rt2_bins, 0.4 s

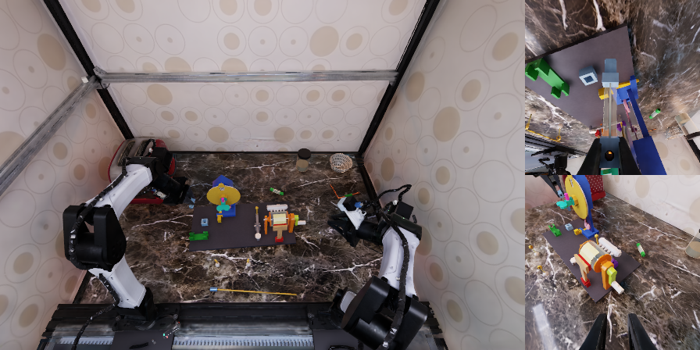R 241 -291 205, 56 69 -46, 78 -63 -1, 19. L 356 204 153, 9 -45 -89, 96 -20 20, 16. Camera -127 -56 885, 64 -1 -77, -1 -100 0

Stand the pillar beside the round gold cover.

0 128 128 128 128 128 128 205 119 122 108 93 159 154 255
